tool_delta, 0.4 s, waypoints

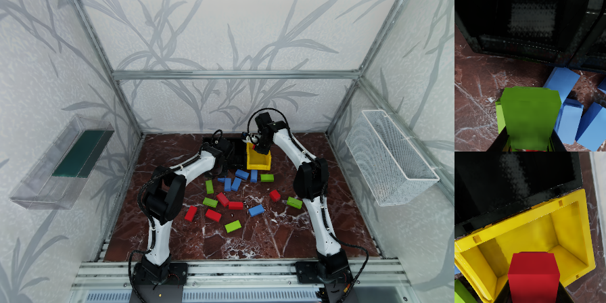R 169 781 662, -8 93 37, 36 -32 88, 31. L -55 806 519, -5 96 29, 99 1 12, 31. Camera 884, 0 77 64, 100 0 0

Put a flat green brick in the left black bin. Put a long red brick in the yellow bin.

R500515562491505488469 L616494539492510517469
